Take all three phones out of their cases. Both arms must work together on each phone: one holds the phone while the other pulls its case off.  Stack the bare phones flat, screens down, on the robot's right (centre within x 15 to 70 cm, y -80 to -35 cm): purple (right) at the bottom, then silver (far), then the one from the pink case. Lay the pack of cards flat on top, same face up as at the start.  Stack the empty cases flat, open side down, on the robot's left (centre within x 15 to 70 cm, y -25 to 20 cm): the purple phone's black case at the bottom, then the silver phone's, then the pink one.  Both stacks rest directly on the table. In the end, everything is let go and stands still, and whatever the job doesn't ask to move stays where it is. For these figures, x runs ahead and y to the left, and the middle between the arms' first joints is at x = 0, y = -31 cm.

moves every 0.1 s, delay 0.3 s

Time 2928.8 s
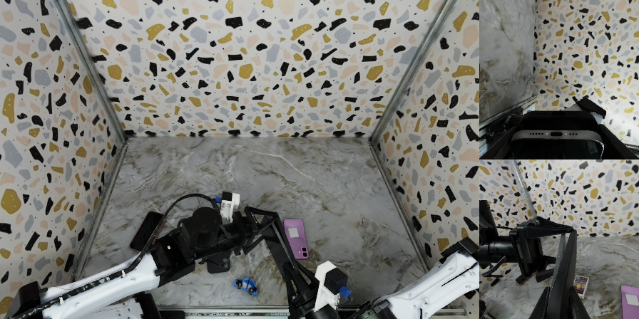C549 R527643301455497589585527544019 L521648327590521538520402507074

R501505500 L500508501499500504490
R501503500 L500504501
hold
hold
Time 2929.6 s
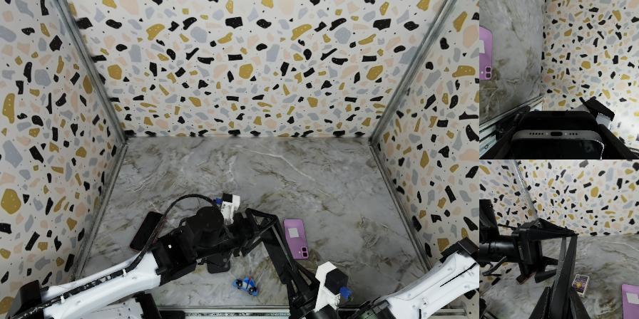C549 R527644301454497589585528545019 L521651327589527537525404509074

R500500500500500500522
R500500500500500500512
hold
hold
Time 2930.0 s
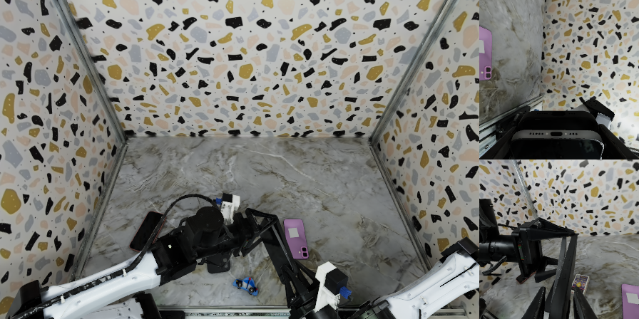C549 R527644301454497589585528545033 L521651327589527537525404509074

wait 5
L498499505
L496499510
L494499514
L494497515
L493494511500505499490
L492492509500508499490
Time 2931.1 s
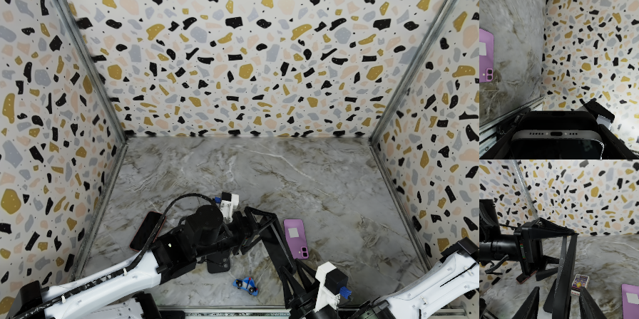C549 R527644301454497589585528545039 L520652329588528539526404510074

L488491501500514500490
L486492493499520502490
L486496486497523504490
L488499481496523504490
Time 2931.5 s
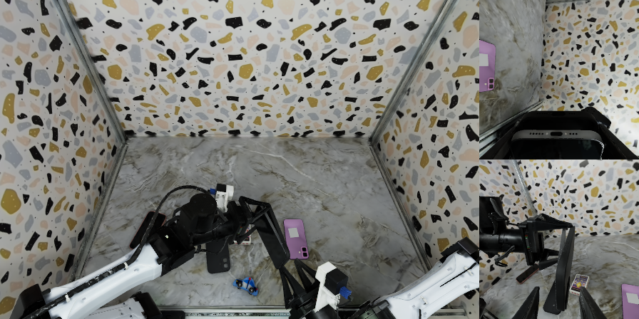C549 R527644301454497589585528545039 L516650335588526539524403509074

L491504479495522504490
L494510480494517504490
L494510482494515504490
L494509484494513504490
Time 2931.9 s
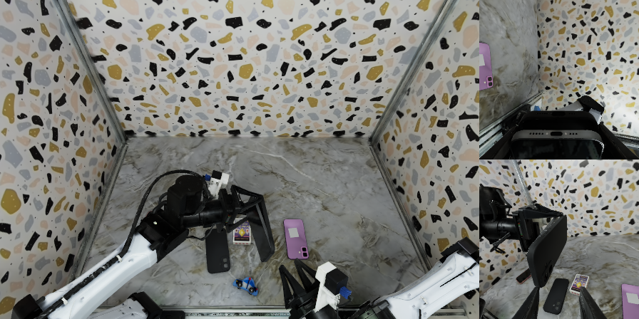C549 R527644301454497589585528545039 L511644337593525527525403503074

L492506486494513503490
L491505486494513503490
L491507485493513503490
L494508485493511503490
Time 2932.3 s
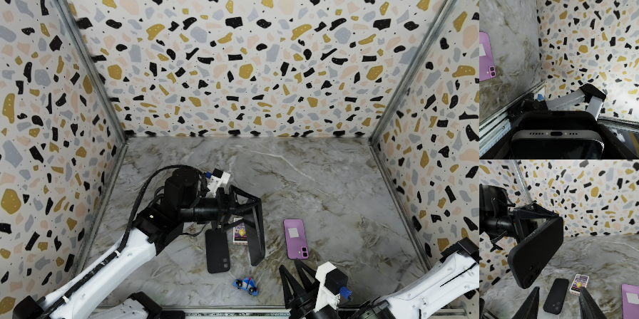C549 R527644301454497589585528545039 L510644335595527517527404501074

L496510485493509503490
L497511486493507502490
L497510488493505502490
L497509489493504502490
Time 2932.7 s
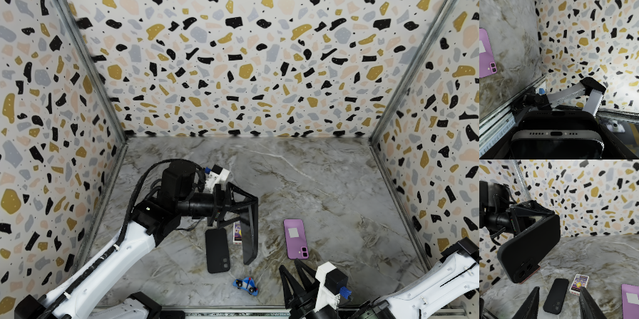C549 R527644301454497589585527545039 L508642335596528510528404498074

L497510490492504502490
L498509491493503502490
L499507494495502501490
L499505496497501501490
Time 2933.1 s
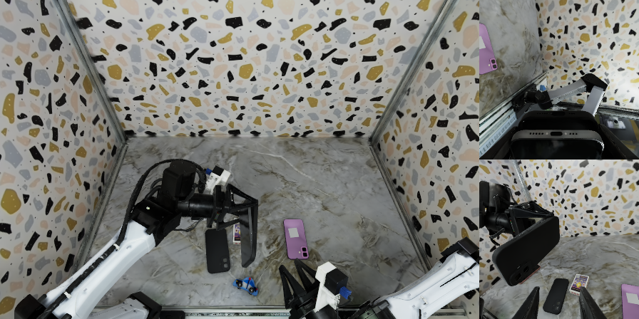C549 R527644301454497589585527545039 L508643333596529507529404499074

L500503498
L500503499
L500502500
hold
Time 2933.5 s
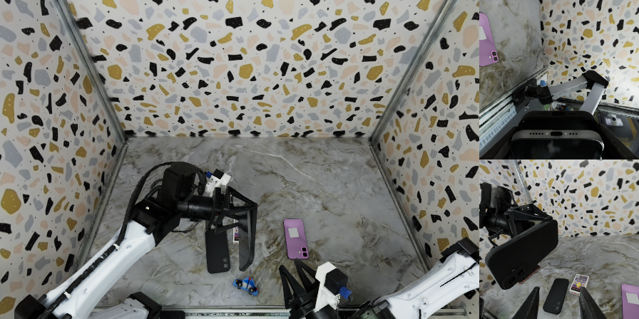C549 R527644301454497589585527545039 L507644331595530504530405502074

hold
R491504503495497505540
R482508507491493510540
R474512509487490515534
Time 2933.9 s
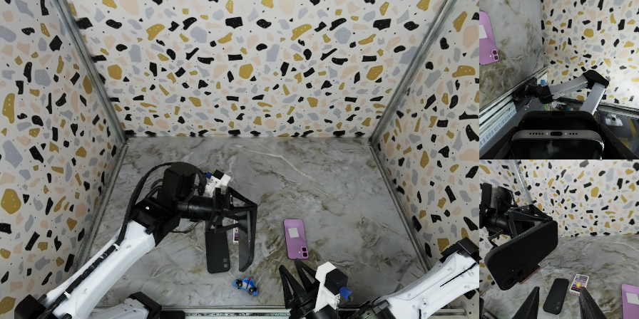C549 R527644301454497589585527545039 L507645331595530504530405503074

R470514510484489518515
R467510507483487521508
R467508507483486522500
R468507507483486523500
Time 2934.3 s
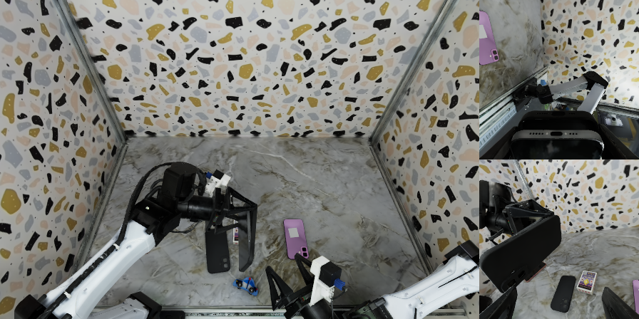C549 R524647303450501587581536546088 L507645331595530504530405503074

R469505507483486524500
R470501506483485524500
R472498506483484525500
R474495507484484525500
